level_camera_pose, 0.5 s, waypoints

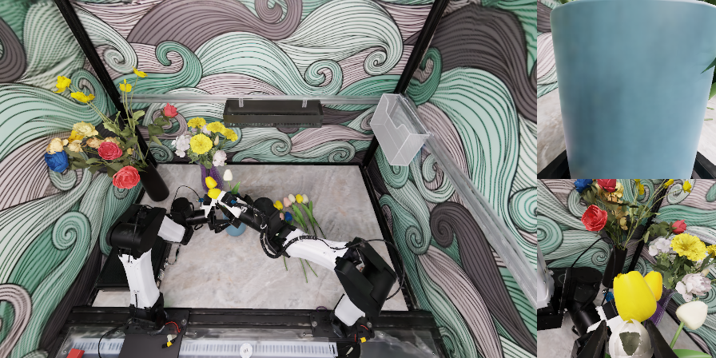R -154 606 434, -84 2 54, 50 -32 80, 33. L -148 759 487, 98 2 21, 21 -2 -98, 87. Camera 886, 0 75 66, 100 0 0
R461652358416502554550468580033 L463690372598502521521498402087

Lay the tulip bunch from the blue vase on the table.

R461652358416503554550468580016 L463690372598502520520498402070
